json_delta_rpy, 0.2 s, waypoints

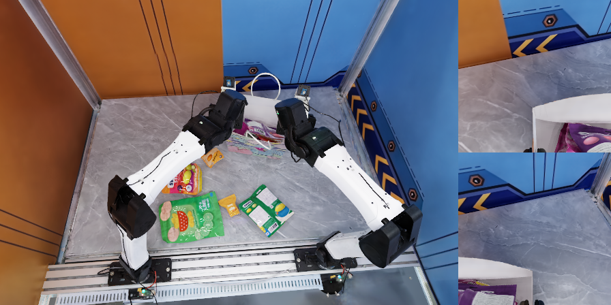R 380 -215 299, 82 -25 -52, -28 -96 2, 3. L 433 -15 293, 83 -18 -53, -22 -98 -2, 3. Camera -125 19 954, 51 -3 -86, -7 -100 -1

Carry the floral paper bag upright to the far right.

{"right": {"position": {"x": -5.2, "y": -10.9, "z": 23.9}, "rotation": {"roll": 0.0, "pitch": -4.6, "yaw": -1.0}, "grip": 0.00}, "left": {"position": {"x": 1.9, "y": -12.1, "z": 22.6}, "rotation": {"roll": -2.9, "pitch": -3.1, "yaw": -0.7}, "grip": 0.00}}
